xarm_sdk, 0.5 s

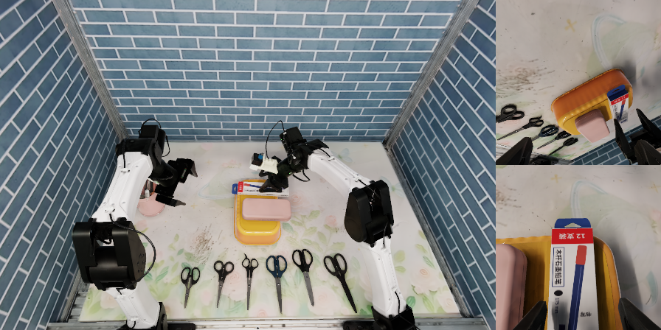R 454 5 106, 4 65 -75, 100 -5 1, 59. L 367 242 192, 20 -42 -89, 87 -33 35, 87. Camera -118 78 887, 64 -2 -77, -1 -100 2
right.set_servo_cartesian([453.8, 4.8, 105.6, 178.9, -41.0, 87.8])
right.set_gripper_position(567)
left.set_servo_cartesian([366.7, 242.2, 191.9, 158.5, 17.3, 62.3])
left.set_gripper_position(838)

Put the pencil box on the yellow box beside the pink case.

right.set_servo_cartesian([447.6, -32.6, 167.4, 181.1, -41.2, 86.8])
right.set_gripper_position(850)
left.set_servo_cartesian([366.7, 241.9, 191.9, 158.5, 17.3, 62.3])
left.set_gripper_position(849)
